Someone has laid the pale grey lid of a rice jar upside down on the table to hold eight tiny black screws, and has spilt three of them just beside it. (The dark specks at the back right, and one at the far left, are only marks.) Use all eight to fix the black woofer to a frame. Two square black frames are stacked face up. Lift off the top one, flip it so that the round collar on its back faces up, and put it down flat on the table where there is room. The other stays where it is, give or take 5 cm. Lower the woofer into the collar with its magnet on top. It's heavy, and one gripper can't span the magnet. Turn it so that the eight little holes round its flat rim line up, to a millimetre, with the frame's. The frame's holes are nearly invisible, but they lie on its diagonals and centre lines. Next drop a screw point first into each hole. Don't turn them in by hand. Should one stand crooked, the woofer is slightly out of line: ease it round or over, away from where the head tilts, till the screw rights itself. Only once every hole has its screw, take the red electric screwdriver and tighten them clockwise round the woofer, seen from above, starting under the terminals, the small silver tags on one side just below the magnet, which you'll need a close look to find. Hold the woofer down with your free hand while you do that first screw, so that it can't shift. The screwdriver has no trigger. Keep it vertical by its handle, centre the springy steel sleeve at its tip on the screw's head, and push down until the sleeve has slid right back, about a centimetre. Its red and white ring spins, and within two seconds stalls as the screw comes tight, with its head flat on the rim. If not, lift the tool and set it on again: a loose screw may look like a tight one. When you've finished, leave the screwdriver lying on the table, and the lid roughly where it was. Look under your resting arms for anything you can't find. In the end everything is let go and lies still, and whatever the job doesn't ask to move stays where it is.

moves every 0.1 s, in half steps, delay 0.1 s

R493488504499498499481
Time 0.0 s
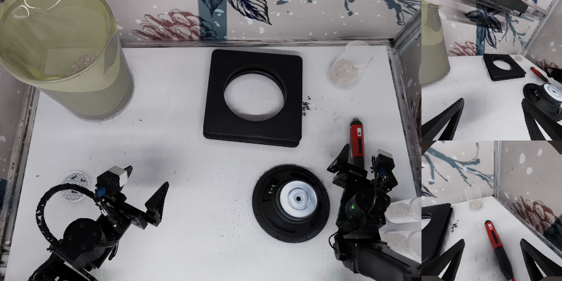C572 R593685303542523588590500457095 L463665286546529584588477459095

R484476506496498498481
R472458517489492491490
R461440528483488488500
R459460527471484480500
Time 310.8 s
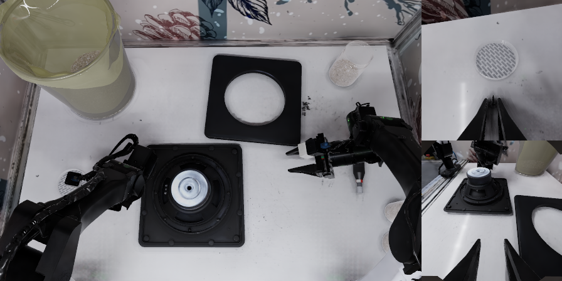C572 R544690298413548496495500600041 L417712284433574508515502599017

L503458503
L504460502499500484500
L506468500495500472500
L509476498492502461500
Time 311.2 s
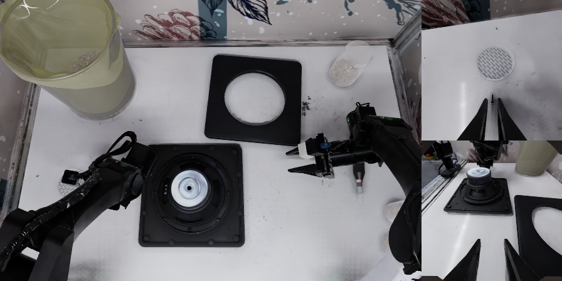C572 R544690298413548496495500600041 L418708285435575510515501599017

L507480496489502453500
L513484496489502450500
L520486498489504447500
L524486500489506447500
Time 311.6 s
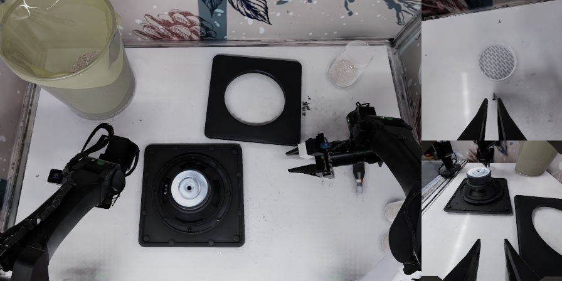C572 R544690298413548496495500600041 L417705284452588505513501599017

L524484500491506446500
L523486501477548461500
L523488501467592476500
L521492502461628487500
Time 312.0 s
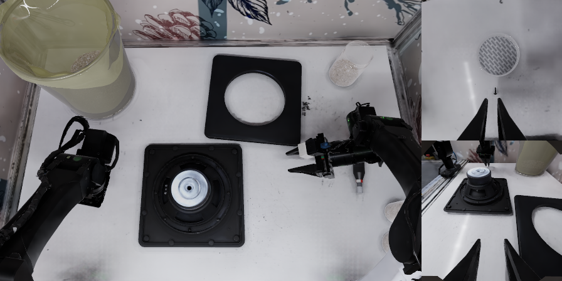C572 R544690298413548496495500600041 L417704284467594501521506597017

L515492505459644491500
L512490508459652494500
L511490509461656496500
L511490509459658497500
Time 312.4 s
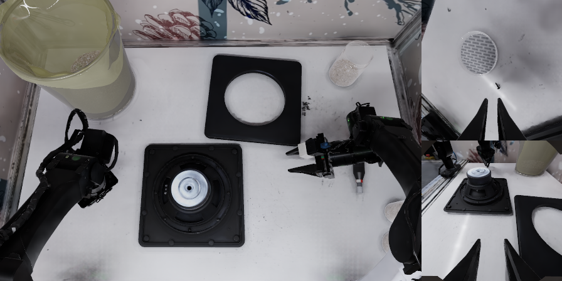C572 R544690298413548496495500600041 L419704283470595499576524560017

L509490510459658497500
L509490510459658497500
L509490510461658496500
L509490513461658496500
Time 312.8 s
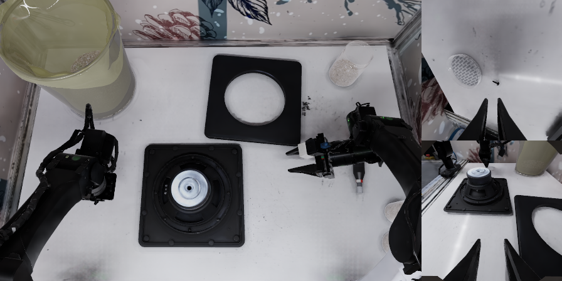C572 R544690298413548496495500600041 L419704283470595499594530487017

L509490513461658496500
L509490513461658496500
L509490513461658496500
L509490513461660496500
